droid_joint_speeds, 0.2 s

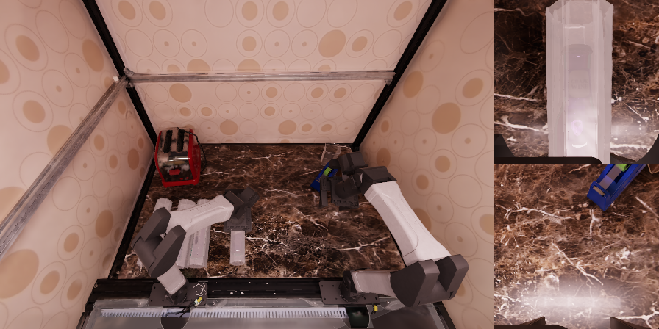R joints 8 76 76 -69 -3 12, 242 -250 185, 34 10 -94, -3 -99 -12, 74. L joints -45 95 62 -46 -10 -44, 210 96 46, 26 0 -97, 1 -100 1, 54. Camera -125 62 876, 64 -1 -77, -1 -100 0

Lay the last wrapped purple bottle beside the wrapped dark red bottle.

[0.03, -0.10, 0.06, -0.09, 0.18, -0.04, 0.00, 0.28, -0.29, -0.32, 0.07, 0.04, 0.25, 0.50]
